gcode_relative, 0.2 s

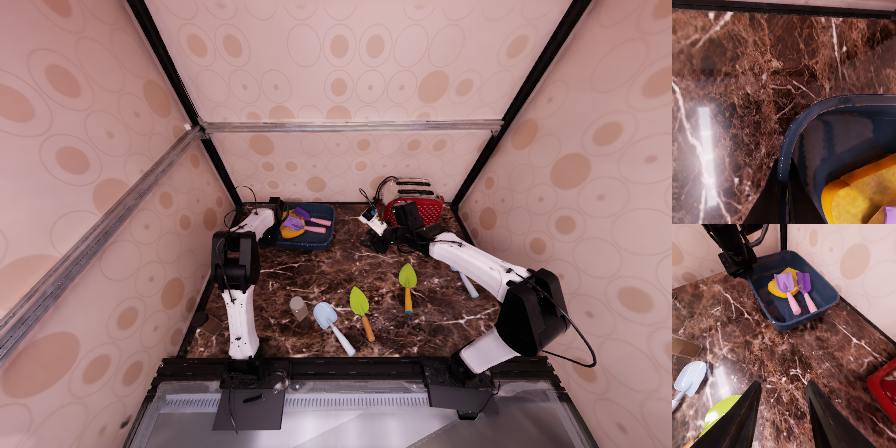R 382 -46 196, 40 66 -64, 85 -53 -1, 45. L 460 357 56, 14 39 -91, 99 -7 12, 4. Camera -54 64 798, 64 -1 -77, -1 -100 0

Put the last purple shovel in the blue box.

T1 G91 G1 X0.0 Y0.0 Z0.0 A0.0 B0.0 C0.0 S45.9
T2 G91 G1 X0.0 Y-0.4 Z-0.7 A-0.2 B-0.1 C-0.1 S0.0
